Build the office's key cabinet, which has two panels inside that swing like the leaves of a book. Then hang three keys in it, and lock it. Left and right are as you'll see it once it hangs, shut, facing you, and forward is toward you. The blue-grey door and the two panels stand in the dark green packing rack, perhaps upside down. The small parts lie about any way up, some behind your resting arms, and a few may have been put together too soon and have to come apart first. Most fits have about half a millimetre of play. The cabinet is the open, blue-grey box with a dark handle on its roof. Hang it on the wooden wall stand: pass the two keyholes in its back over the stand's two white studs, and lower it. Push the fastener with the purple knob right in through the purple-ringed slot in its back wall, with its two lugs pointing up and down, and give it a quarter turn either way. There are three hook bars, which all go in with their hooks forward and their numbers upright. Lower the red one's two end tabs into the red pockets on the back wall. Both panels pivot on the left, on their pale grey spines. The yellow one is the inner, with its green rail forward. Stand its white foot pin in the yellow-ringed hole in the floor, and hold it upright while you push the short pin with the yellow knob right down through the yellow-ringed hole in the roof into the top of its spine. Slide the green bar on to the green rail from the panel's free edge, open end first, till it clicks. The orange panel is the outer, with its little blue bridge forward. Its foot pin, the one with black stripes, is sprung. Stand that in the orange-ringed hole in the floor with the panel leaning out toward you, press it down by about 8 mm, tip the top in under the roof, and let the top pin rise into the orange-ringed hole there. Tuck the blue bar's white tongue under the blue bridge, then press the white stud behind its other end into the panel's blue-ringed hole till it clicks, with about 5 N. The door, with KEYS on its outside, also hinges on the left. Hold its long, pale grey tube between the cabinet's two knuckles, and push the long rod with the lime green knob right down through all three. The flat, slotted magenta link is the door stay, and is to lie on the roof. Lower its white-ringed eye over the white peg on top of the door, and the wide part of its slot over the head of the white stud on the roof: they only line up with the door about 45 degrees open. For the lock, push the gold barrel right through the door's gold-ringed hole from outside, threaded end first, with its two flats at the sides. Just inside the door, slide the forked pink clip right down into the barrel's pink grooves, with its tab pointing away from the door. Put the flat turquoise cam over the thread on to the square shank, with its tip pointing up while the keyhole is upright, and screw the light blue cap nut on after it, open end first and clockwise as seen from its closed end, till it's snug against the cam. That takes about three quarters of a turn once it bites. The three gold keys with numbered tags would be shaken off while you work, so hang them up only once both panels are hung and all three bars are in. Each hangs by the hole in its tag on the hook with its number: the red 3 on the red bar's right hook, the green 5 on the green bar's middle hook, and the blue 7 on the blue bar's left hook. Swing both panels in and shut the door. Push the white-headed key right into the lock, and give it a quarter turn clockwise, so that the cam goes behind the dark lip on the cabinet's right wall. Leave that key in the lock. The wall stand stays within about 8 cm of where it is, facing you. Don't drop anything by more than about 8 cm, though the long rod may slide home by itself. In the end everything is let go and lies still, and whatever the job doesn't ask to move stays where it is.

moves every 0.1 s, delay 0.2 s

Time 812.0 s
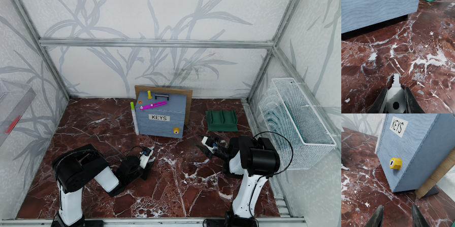C550 R539701376419512558549460578037 L483722360551552569580499441025

L515475507495491480490
L515483505493491478490
L515484505493490477490
L514485506493490476490
L514486506492490476490
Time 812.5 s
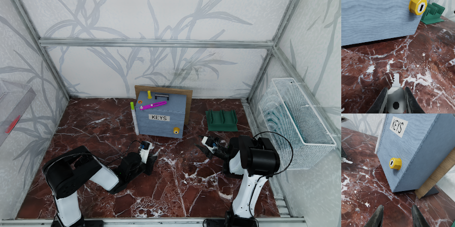C550 R539701376419512558549460578037 L488713363555543572583477449025

L514486506492490475490
L514485506492490475490
L514486506492491475490
L513486506492491475490
L512486506492491475490
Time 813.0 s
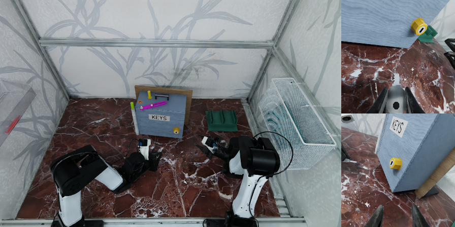C550 R539701376419512558549460578037 L494710365558535574578449463025

L512486505491492475490
L512486505491493475490
L512487505491493475490
L512488504491493475490
L512488504491494475490
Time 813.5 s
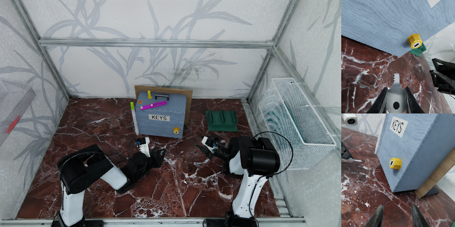C550 R539701376419512558549460578037 L498706367560526576562425477025

L511487504491494474490
L511486504491495474490
L511486504491495474490
L512487503491496475490
L512487503491497475490
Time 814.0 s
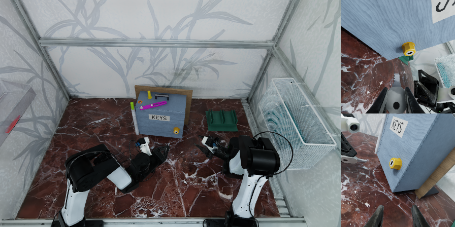C550 R539701376419512558549460578037 L503703368561517578538408490025

L512487503491497475490
L513488503492499476490
L515489503492500478490
L512492508495500485490
L508494512497500491490
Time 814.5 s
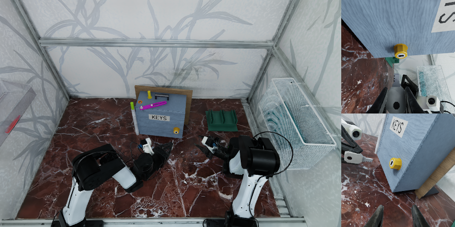C550 R539701376419512558549460578037 L508700370562508578510401502025

L505497513499500495490
L503500511
L500502508
L500502508
L501502507
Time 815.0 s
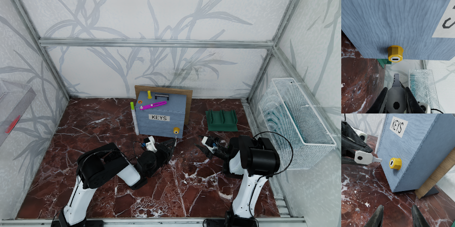C550 R539701376419512558549460578037 L511698374561504579501400504025

L502502509
L502504509
L502505507
L502507503
L502507501499502502490
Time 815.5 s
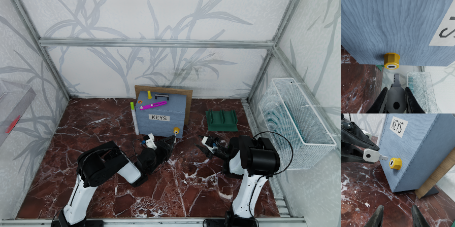C550 R539701376419512558549460578037 L511696377561502580499400503025

L502508500499502502490
L501507500
L501504500
L501502500
L500502501
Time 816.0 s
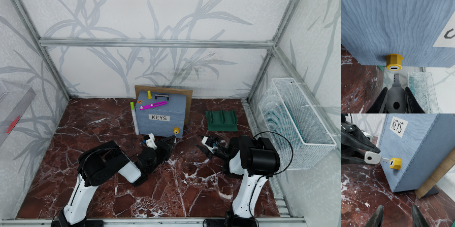C550 R539701376419512558549460578037 L511698377561503579500400503025

L500502501
L500502500
hold
hold
hold
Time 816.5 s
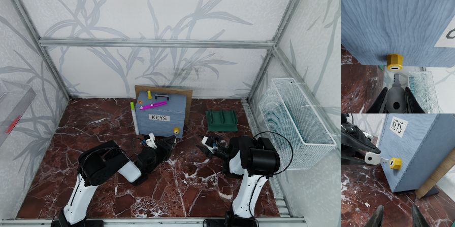C550 R539701376419512558549460578037 L511698377562503578500400504025

L501502502
L501502504500498501490
L501502505
L500501506
L499501505
L498501504
L497500502
L498500502
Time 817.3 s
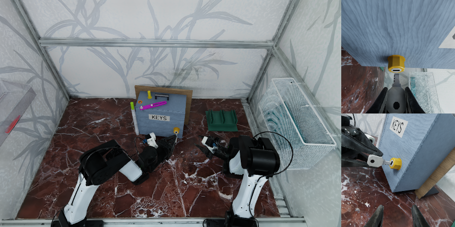C550 R539701376419512558549460578037 L512699379562504578501400504025

L498500502
L498499501
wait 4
L498499501
L498499502
L498499502
L498499501
hold
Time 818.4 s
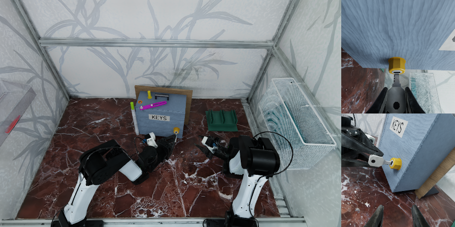C550 R539701376419512558549460578037 L511699379561504579501400504025

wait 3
L501499499
L501499499
L502498499
L502498500
L502498501
L502498501
L502498503
L502497504
L502497505
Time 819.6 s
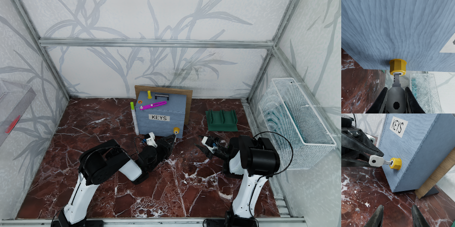C550 R539701376419512558549460578037 L511699379561504579502400504025

L502498506
L502498508
L502499509
L502500509
L502500508
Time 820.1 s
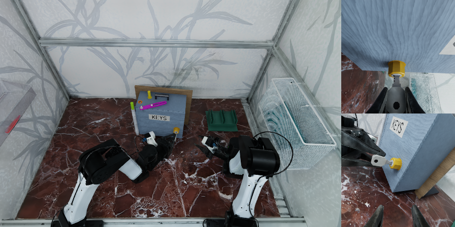C550 R539701376419512558549460578037 L511699381561505579502400504025

L502500507
L501500506
L501500506
L501500505
L501500506
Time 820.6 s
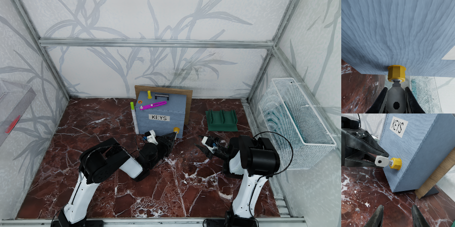C550 R539701376419512558549460578037 L512699383561505579502400504025

L501500505
L501500505
L501500504
L501500504
L501500504
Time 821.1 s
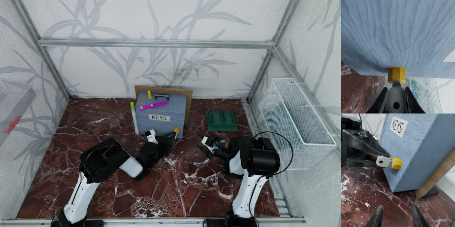C550 R539701376419512558549460578037 L512699383561505579502400504025

L501500504
L501500503
L500500500
hold
hold
hold
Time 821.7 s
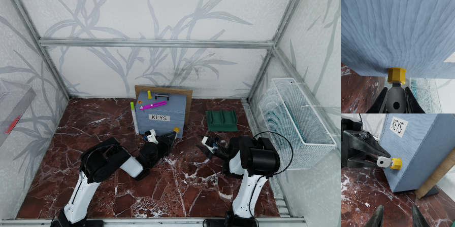C550 R539701376419512558549460578037 L512699384561504579501400504025

L500503500500500505490
L500505500501500510490
L500506500501500514490
L499507500501500518490
L500506499500501519490
L501506498500501521490
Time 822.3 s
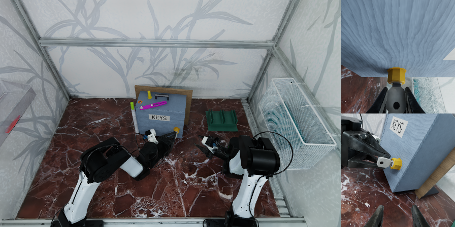C550 R539701376419512558549460578037 L512699384561505579508400500025

L501506499500501521490
L501506499500501521490
L501507499500500521490
L501507499500500521490
L501507499499500521490
